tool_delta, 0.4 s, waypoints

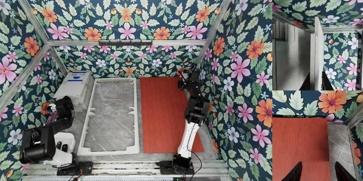R 388 817 711, -2 72 69, 100 0 3, 59. L -498 747 518, -42 26 87, -1 -96 28, 20. Camera 916, 0 79 62, 100 0 0

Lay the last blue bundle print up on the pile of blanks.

R499500501499500501501 L499468498519500509510
